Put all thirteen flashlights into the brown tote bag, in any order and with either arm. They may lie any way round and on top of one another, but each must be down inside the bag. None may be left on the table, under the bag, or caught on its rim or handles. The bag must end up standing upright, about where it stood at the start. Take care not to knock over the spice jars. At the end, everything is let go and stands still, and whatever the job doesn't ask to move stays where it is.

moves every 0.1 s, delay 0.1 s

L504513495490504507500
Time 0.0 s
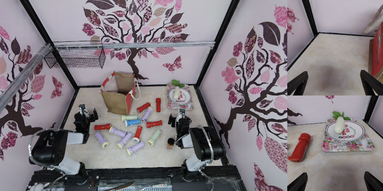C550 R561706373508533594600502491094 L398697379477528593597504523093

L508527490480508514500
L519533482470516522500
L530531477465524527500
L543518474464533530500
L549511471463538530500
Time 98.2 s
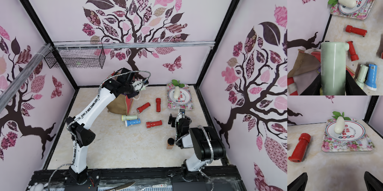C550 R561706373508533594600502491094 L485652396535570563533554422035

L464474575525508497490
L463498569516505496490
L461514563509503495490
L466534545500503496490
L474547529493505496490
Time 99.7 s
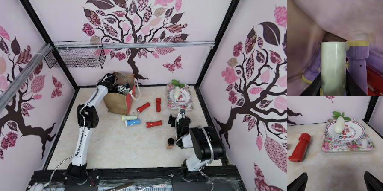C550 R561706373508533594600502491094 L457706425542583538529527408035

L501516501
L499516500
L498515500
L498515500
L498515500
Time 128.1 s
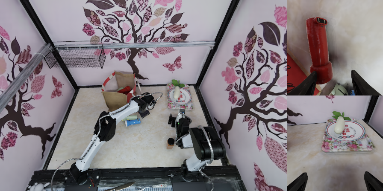C550 R561706373507533594600502492094 L497718390502592540553533422061

L512472519511498492500
L512472519511498492500
L512473519511498492500
L512473518511499493500
L511474517510499493500
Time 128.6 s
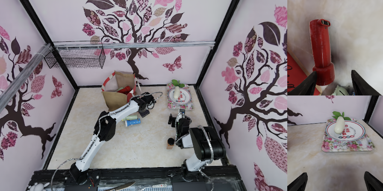C550 R561706373507533594600502492094 L498717392503591541554533423061

L509475514509499495500
L506477511507499496500
L504479508506499497500
L503482506504499498500
L501486503503500499500
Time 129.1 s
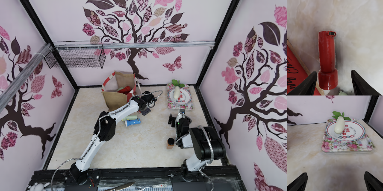C550 R561706373507533594600502492094 L500714395506588547556536425061

L501488501
L499494498
L499500498
L498504497
L498507497
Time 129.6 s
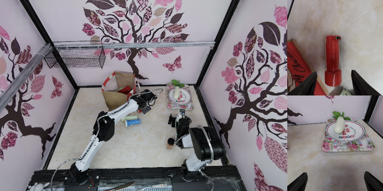C550 R561706373507533594600502492094 L501709396508586550557537427061

L498506497
L499506497
L499505498
L499504498
L500503498
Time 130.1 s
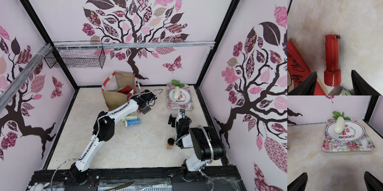C550 R561706373507533594600502492094 L500710396507587549557537427061

L500502499
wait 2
L498509506499500500500
L496517513499499500500
L495528519
L495540524
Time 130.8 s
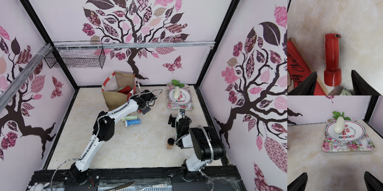C550 R561706373507533594600502492094 L499711396507587549557537427061

L496547522
L499545517
L503532512
L507519509
L507512508501501497500
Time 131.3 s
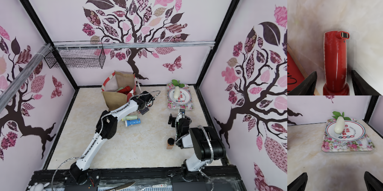C550 R561706373507533594600502492094 L497722402504588548557537427061

L506511507
L504513505
L503514504
L503514504
L502513503
